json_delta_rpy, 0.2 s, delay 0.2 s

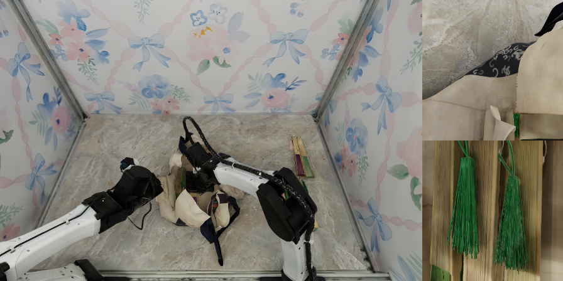R 314 19 60, 16 40 -90, 11 -91 -39, 0. L 292 129 146, 73 -23 -64, 25 -79 56, 2. Camera -122 -52 876, 63 0 -77, 0 -100 0

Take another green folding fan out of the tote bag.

{"right": {"position": {"x": -0.7, "y": 0.4, "z": -0.6}, "rotation": {"roll": -0.4, "pitch": 0.1, "yaw": -0.1}}, "left": {"position": {"x": -0.1, "y": 0.5, "z": -0.3}, "rotation": {"roll": 0.1, "pitch": 0.0, "yaw": 0.1}, "grip": 0.00}}
